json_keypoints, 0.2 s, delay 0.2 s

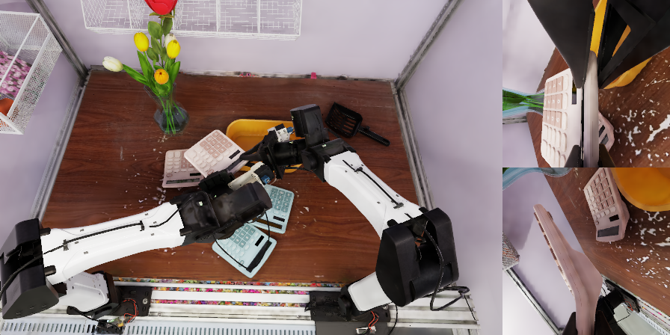R 323 -27 184, 8 88 -46, -43 -39 -82, 15. L 274 19 190, 81 3 -58, -50 -48 -72, 13. Camera -19 -35 840, 44 -1 -90, 2 -100 2
{"right": {"points": [313.8, -133.2, 239.2, 330.6, -20.5, 198.0, 315.9, -33.9, 169.7]}, "left": {"points": [176.0, 15.6, 259.4, 265.3, 10.8, 177.6, 282.0, 26.9, 201.8]}}

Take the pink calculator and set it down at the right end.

{"right": {"points": [314.2, -133.7, 241.0, 327.5, -23.4, 194.6, 319.0, -31.1, 178.2]}, "left": {"points": [176.4, 15.5, 259.2, 257.1, 3.4, 165.2, 290.5, 34.7, 213.1]}}
